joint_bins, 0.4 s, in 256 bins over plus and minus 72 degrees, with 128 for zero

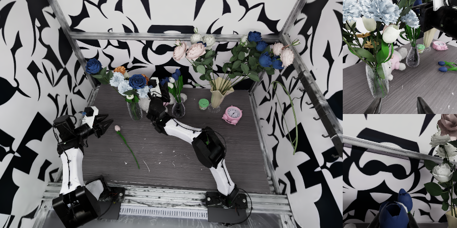R joints 51 123 96 43 61 -28, 469 31 338, 97 -20 14, -23 -94 24, 24. L joints 29 55 41 -13 68 25, 287 281 277, 72 -67 -18, -67 -74 2, 38. Camera -164 -40 997, 56 3 -83, 5 -100 0

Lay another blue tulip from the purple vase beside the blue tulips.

132 120 146 104 131 134 56 128 128 128 128 128 128 104
